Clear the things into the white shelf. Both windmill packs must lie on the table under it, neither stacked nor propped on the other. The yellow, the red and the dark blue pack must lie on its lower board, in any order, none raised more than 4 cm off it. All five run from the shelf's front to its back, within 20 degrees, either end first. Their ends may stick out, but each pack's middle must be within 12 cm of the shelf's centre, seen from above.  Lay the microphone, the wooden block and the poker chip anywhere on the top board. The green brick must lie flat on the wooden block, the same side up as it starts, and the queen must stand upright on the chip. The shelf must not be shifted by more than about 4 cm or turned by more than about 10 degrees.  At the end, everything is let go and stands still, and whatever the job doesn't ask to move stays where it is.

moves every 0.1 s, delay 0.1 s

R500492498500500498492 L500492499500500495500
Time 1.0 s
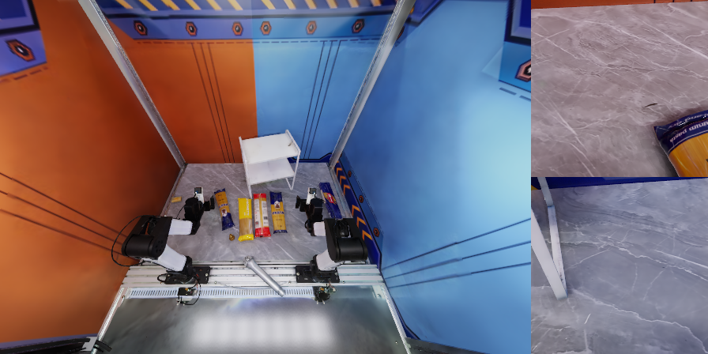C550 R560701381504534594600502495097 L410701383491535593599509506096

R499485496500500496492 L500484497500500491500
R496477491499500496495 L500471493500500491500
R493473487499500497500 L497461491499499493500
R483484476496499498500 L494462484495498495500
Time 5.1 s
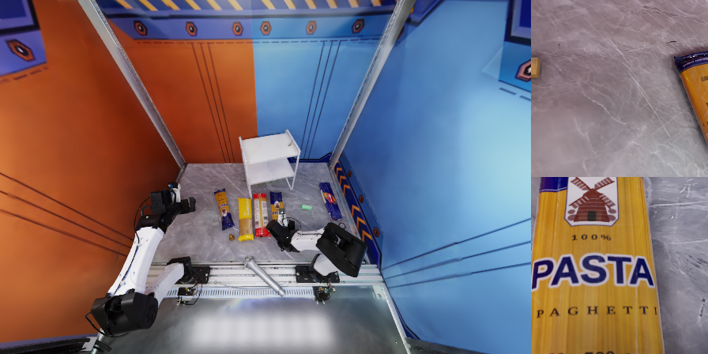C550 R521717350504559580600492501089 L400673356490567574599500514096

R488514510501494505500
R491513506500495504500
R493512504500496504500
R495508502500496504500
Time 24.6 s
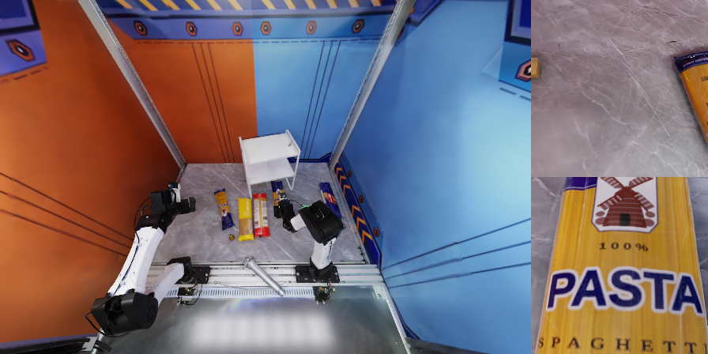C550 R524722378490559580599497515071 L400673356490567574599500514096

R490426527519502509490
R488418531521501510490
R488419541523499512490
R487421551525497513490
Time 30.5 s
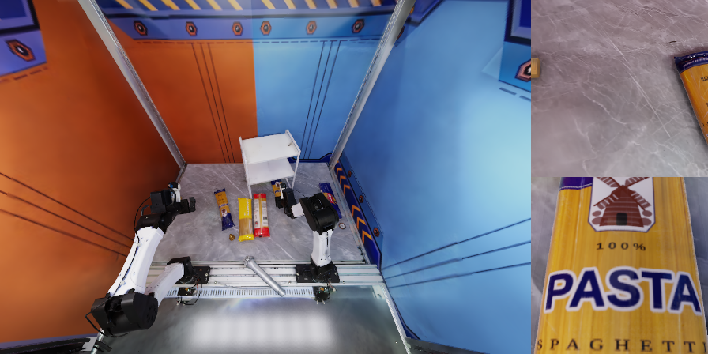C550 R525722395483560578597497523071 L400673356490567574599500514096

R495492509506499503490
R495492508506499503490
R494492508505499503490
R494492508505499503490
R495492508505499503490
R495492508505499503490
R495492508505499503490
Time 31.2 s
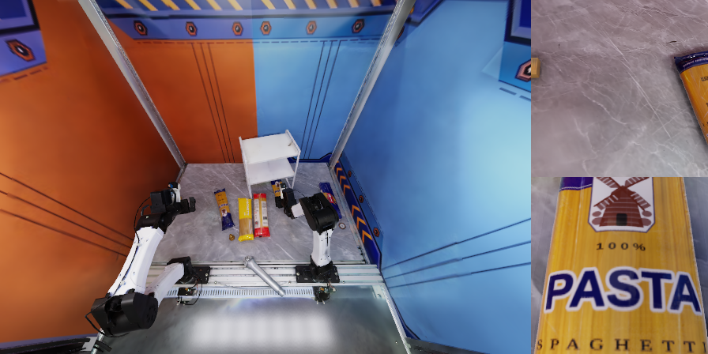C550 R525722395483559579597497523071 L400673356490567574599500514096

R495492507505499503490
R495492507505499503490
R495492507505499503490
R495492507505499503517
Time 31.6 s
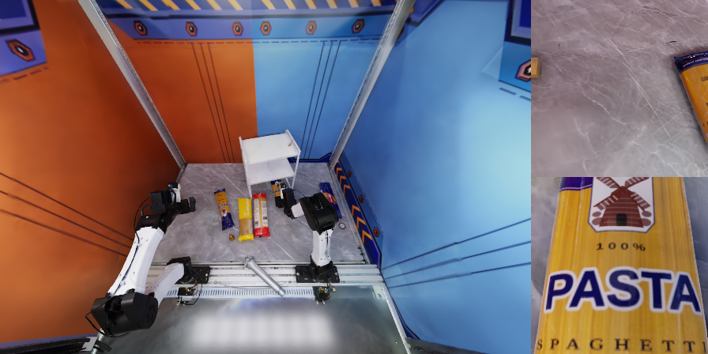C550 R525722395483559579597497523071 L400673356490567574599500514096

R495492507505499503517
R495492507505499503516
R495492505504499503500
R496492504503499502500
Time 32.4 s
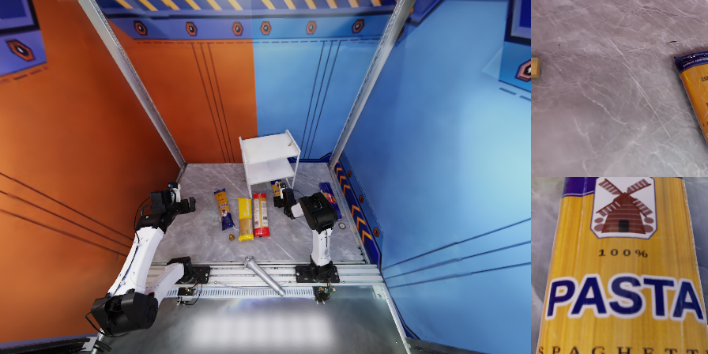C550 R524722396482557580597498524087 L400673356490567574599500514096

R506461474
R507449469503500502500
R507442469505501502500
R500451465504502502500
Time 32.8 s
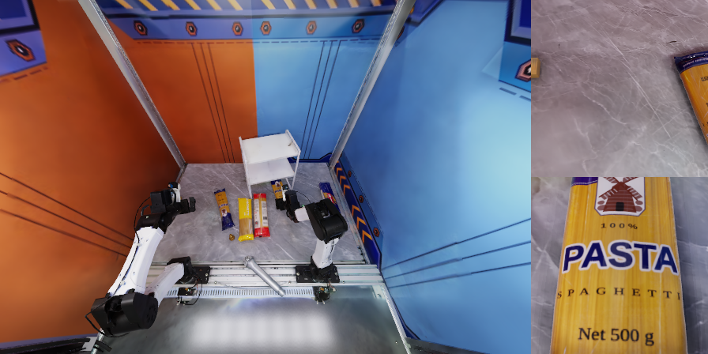C550 R527714388482558580597498524087 L400673356490567574599500514096

R493465460502502501500
R483480449499505501500
R479488440499508500500
R475489433500511501500
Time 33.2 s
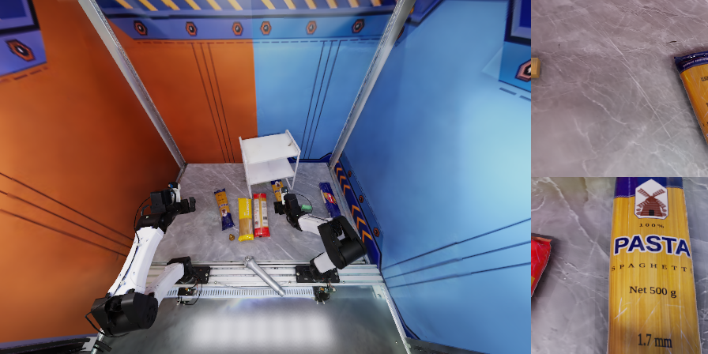C550 R521704373479557580596498528087 L400673356490567574599500514096

R476489432501514501500
R479489434501517502500
R484491436502520502500
R488490441502521502500
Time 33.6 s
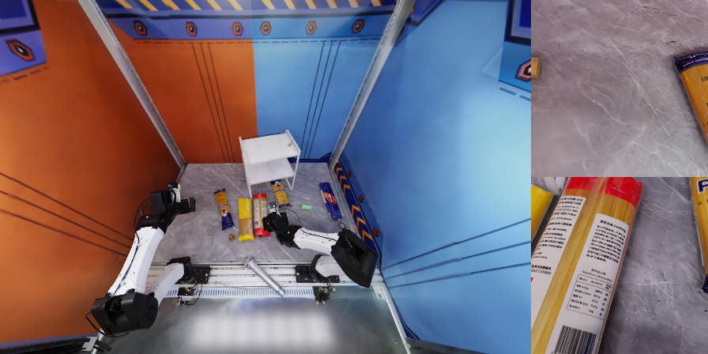C550 R506704348479559578596496529087 L400673356490567574599500514096

R487484448504522503500
R492485460505521504500
R498487468506520503500
R506488480506517503500
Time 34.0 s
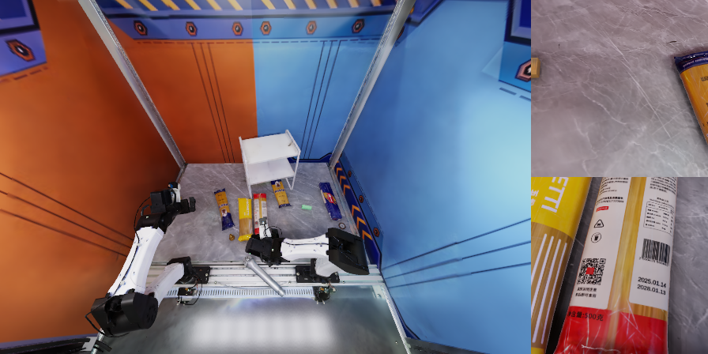C550 R495704328485561578598496522087 L400673356490567574599500514096

R506486488506514503500
R508484497506511504500
R507484501506508503500
R506485504506506503500
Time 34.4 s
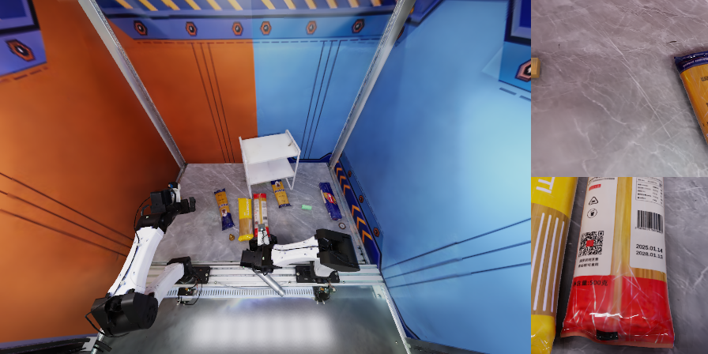C550 R495704323493561579599496512087 L400673356490567574599500514096

R504485505506504503500
R502486505506503503500
R501485505506503503500
R501486504505502502500
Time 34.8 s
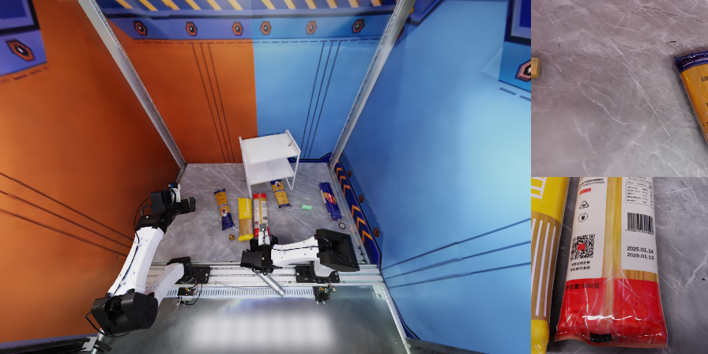C550 R496704323495560580600496509087 L400673356490567574599500514096

R500489502504501502500
R500493501503501502500
R500496500
R500498500
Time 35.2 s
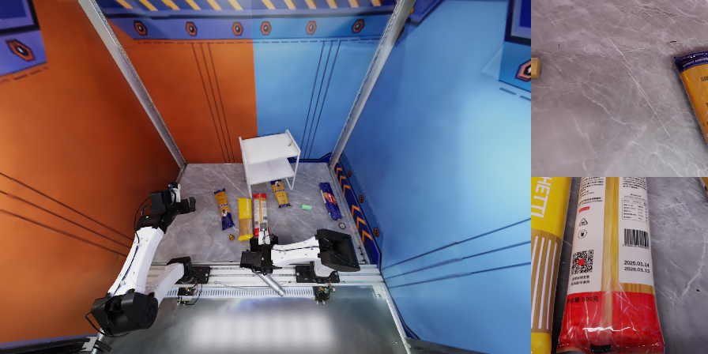C550 R496701324496556583600497507087 L400673356490567574599500514096

hold
hold
hold
hold
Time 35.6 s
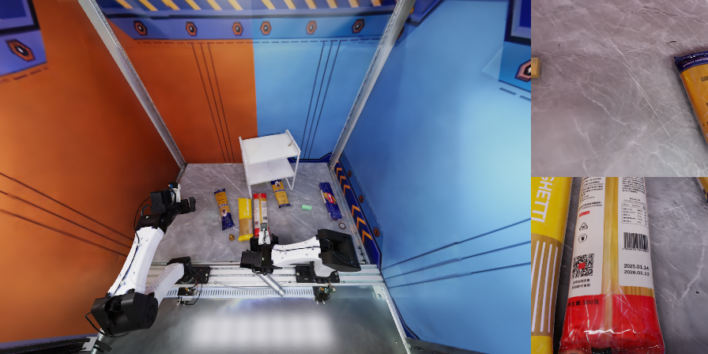C550 R497700324496556583600498507087 L400673356490567574599500514096

hold
R499506509499499499500
R498511519
R496521533498499498500
R496530543496498497500
R492537542495496497500
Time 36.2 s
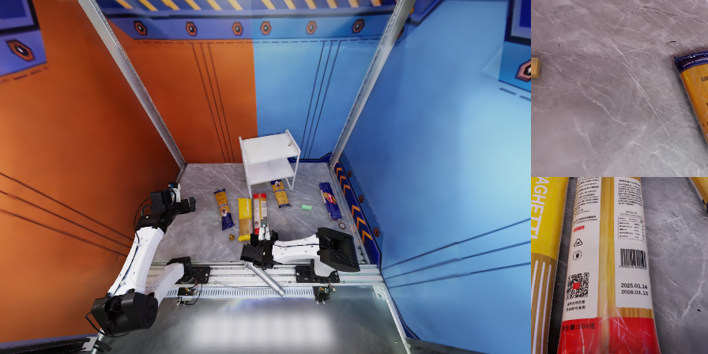C550 R497701331498555584600498504087 L400673356490567574599500514096

R488540538495494498500
R485538528496493500500
R485535521497493501500
R487530514497493502500
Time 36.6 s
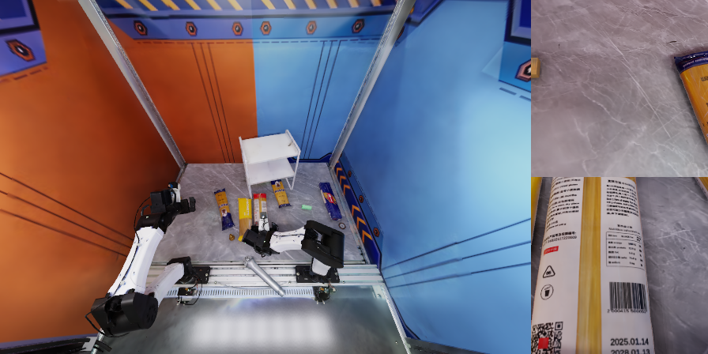C550 R497711343501557582600495503087 L400673356490567574599500514096

R490527510498494502500
R493525507498496502500
R495525505497496501500
R497524504497497501500
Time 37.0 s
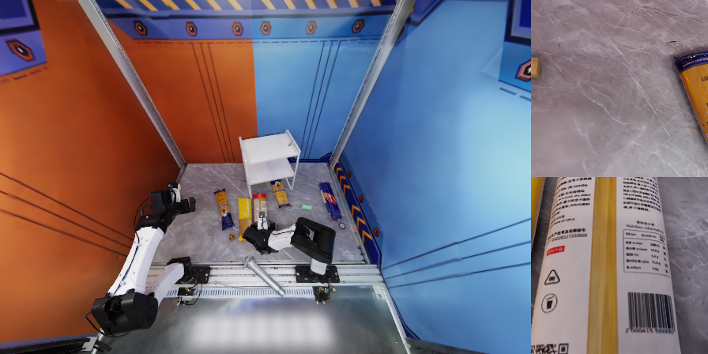C550 R494717347498557582600496506087 L400673356490567574599500514096

R499522503497497500500
R500520501497497500500
R501519499496497499500
R502518498496497498500
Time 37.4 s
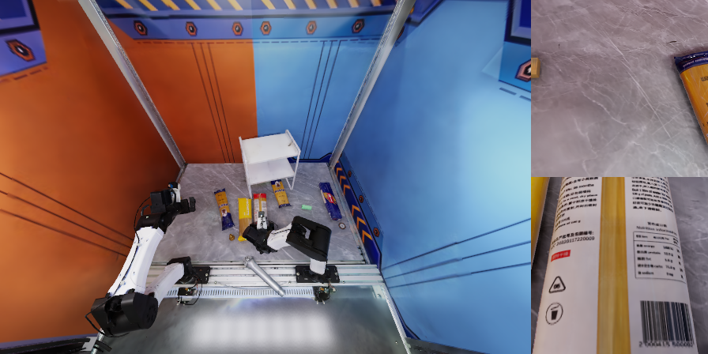C550 R493718348496556583600498506087 L400673356490567574599500514096

R503518497496497497500
R503518497496497497500
R504518497495497497500
R505517497495497496500
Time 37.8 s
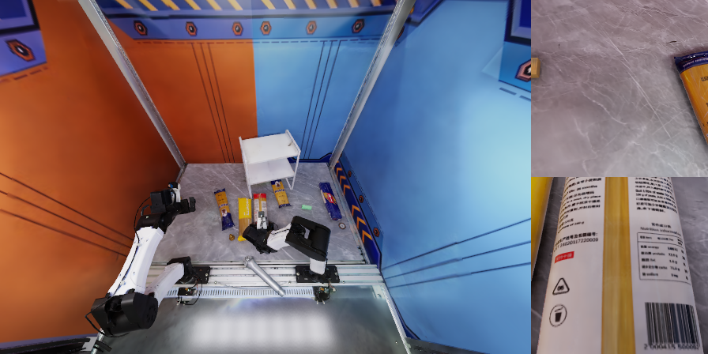C550 R492719349495555583600500506087 L400673356490567574599500514096

R506516496495497495500
R506514495496498494500
R506514494496498494500
R506513494496498494500
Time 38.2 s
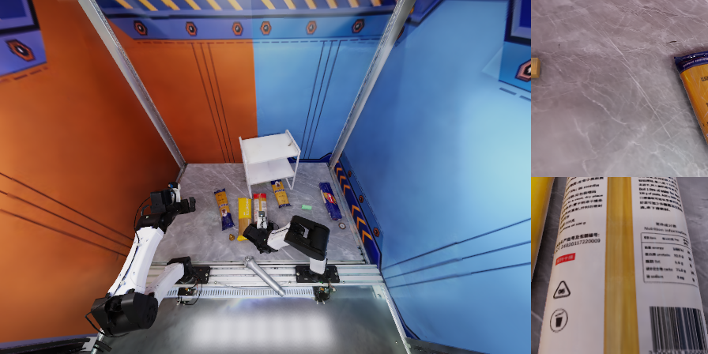C550 R492720349494555583600502506087 L400673356490567574599500514096

R506513494496498494500
R506513494496498494500
R506513494496498494500
R506513494496498494500
R506513494496498494500
R506513494496498494500
R506513494496498494500
R507513494496498494460
R506513494496498494460
R506513493496498494460
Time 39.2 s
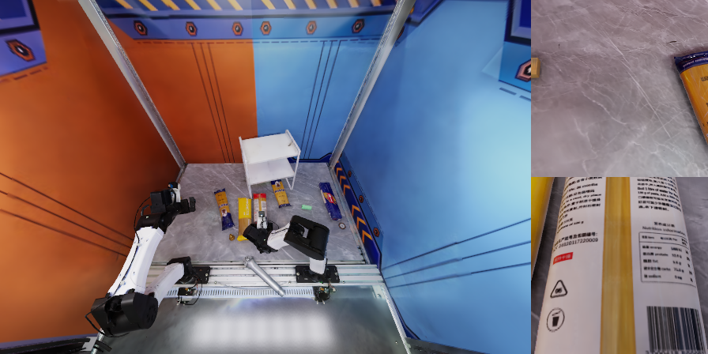C550 R492720350494555583600501506077 L400673356490567574599500514096

R507513493496498494460
R507513493495498495460
R507517491493498495460
R508527486488496494460
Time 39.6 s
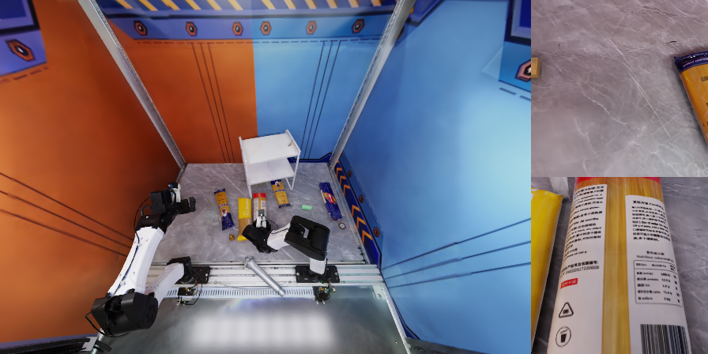C550 R492715352495549587600503504035 L400673356490567574599500514096

R509528485488496493471
R510529485487496492490
R511528485488496491500
R511528485488496491500
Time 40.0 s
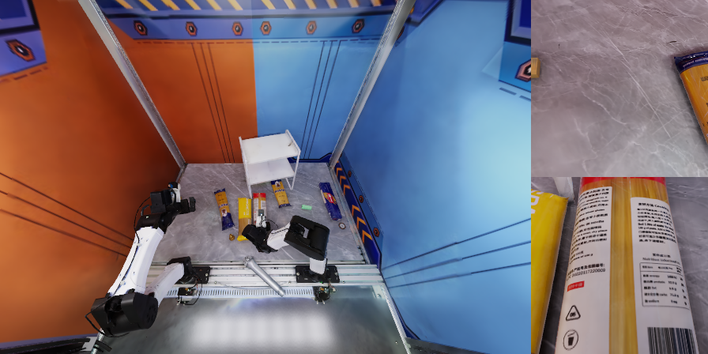C550 R491715352494548587600504504000 L400673356490567574599500514096

R511527485488496491500
R511527485488496492500
R511527485488496492500
R511527485488496491500
R511527485488496491500
R511527485488496491500
R511527485488496491500
R511527485488496492500
R511527485488496492500
R511527485488496491500
R511527485488496491500
R511527485488496492500
R511527485488496492500
R511527485488496491500
R511521485488496491540
R511515485488496491540
R512512484486496491540
R513505484487497492540
R513498485487498492540
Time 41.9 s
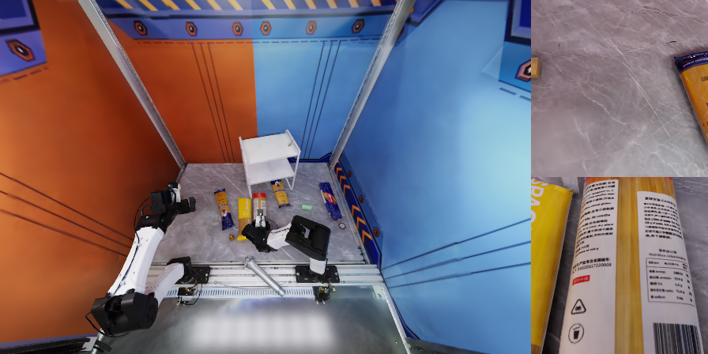C550 R491716351494553585600501507056 L400673356490567574599500514096

R508487489488500496526
R502473491487501499510
R499463492486503500500
R494460493486504503500
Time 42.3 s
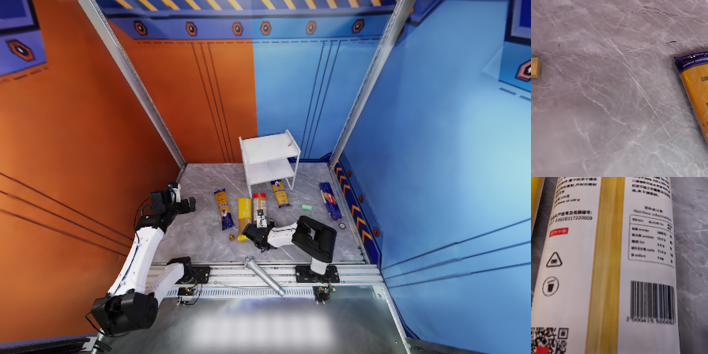C550 R494716346497565576599492510091 L400673356490567574599500514096

R493463493486505503500
R498474494490505503500
R502482495494505502500
R504486497498504503500
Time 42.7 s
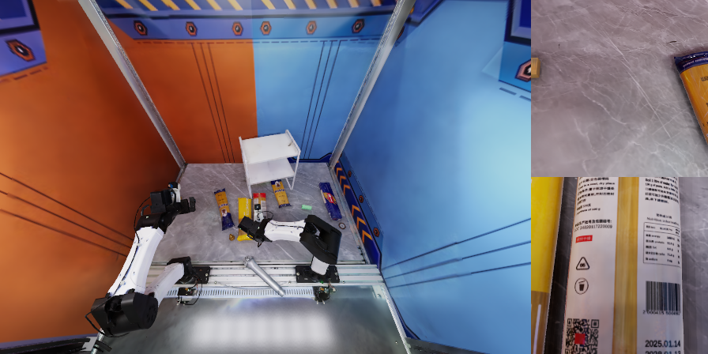C550 R491710345499575566599493510091 L400673356490567574599500514096

R500484500500504504500
R496482503502504506500
R495481505503504507500
R494482506504503507500
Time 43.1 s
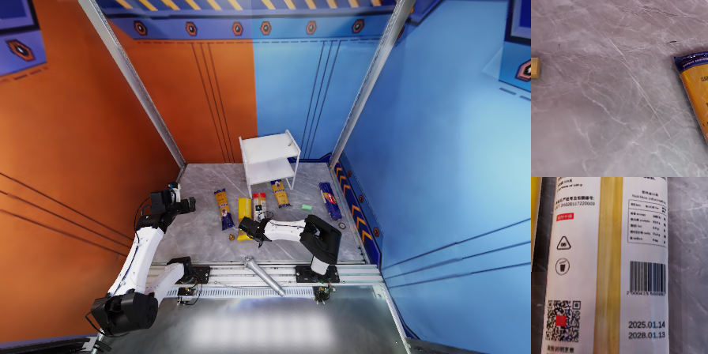C550 R493710343502578563599491509091 L400673356490567574599500514096

R495485505504502506500
R497490503503501503500
R498496502
R499498502
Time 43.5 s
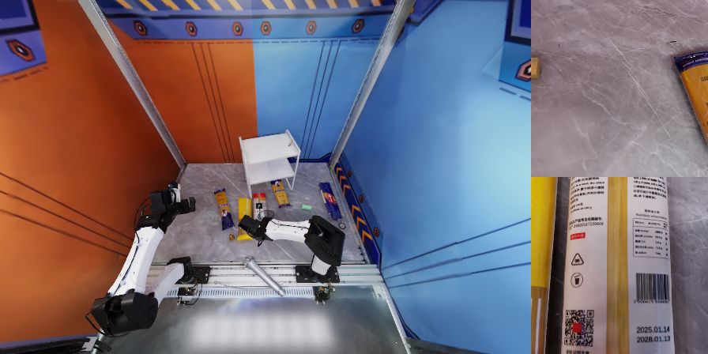C550 R492707344499576565600496506091 L400673356490567574599500514096

hold
hold
hold
hold
hold
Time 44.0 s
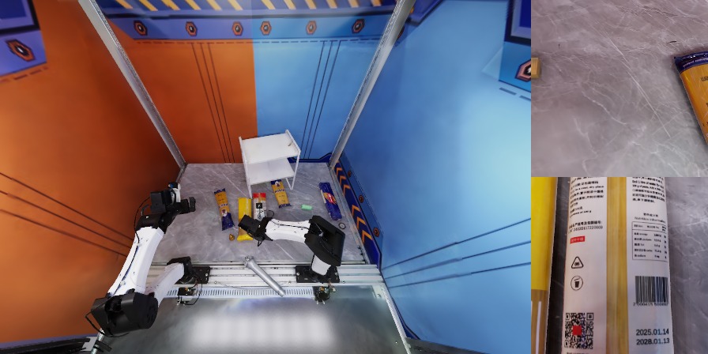C550 R492706344499576565600496506091 L400673356490567574599500514096

hold
hold
hold
R500502505497500500500
R500504510494500500500
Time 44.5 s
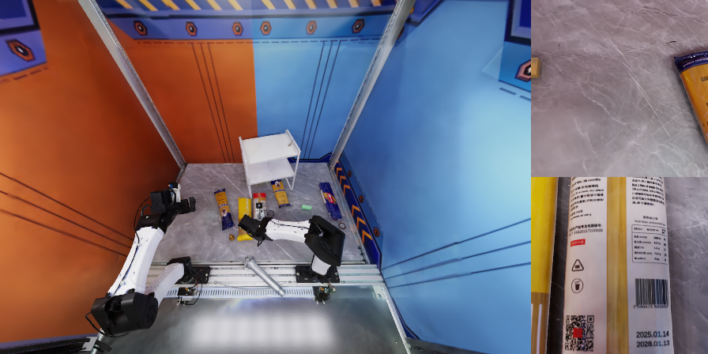C550 R492706345499575566600496506091 L400673356490567574599500514096

R501506513491499499500
R502512512488498498500
R503519508486497496500
R503521506485496496500
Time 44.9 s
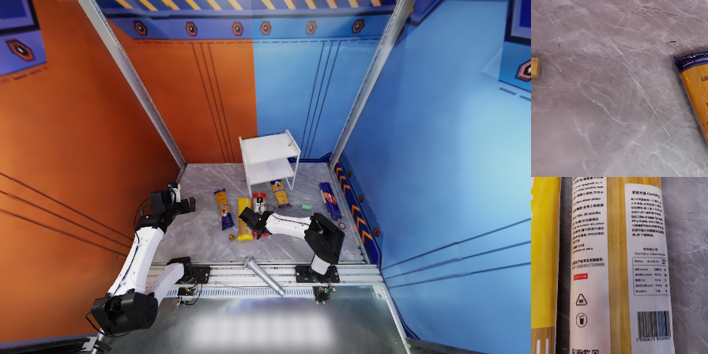C550 R491704351499577564600499503091 L400673356490567574599500514096

R503522505485496496500
R502521505485496497500
R502523503486496497500
R502525502487496497500
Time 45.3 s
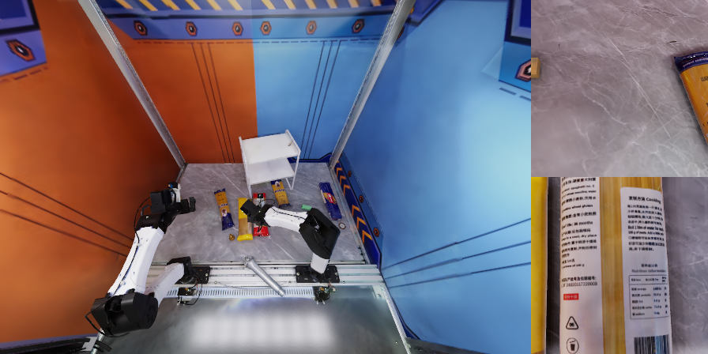C550 R492706356499582557600498503091 L400673356490567574599500514096

R502528498489496497500
R501529496491496498500
R500529494493497498500
R499529494494497499500
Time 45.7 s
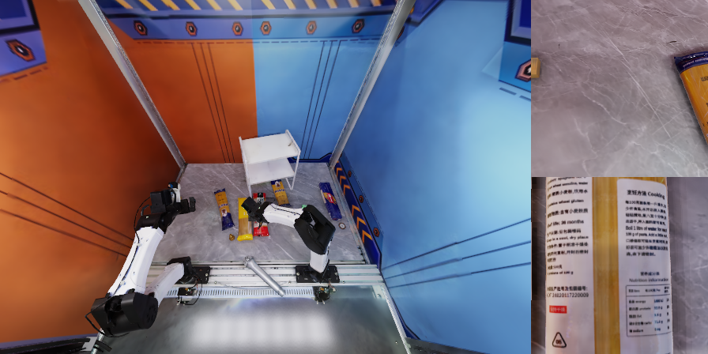C550 R492711358500585552600497505091 L400673356490567574599500514096

R501532493494498499500
R503535492494498499500
R507533491494497499500
R510529492495496499500
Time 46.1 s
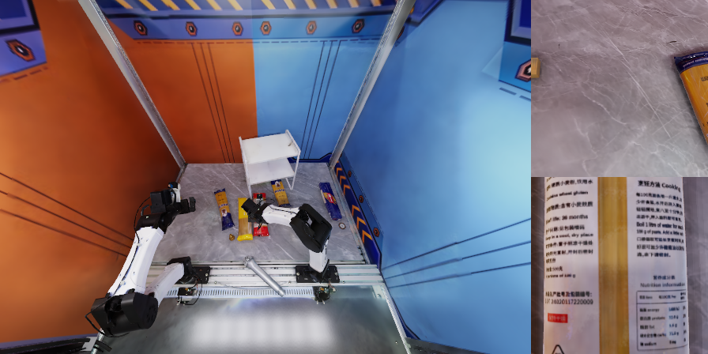C550 R492715358500585552600497505091 L400673356490567574599500514096

R515524493495495499500
R517519494495493499500
R517515494495493499500
R521514492495493497500
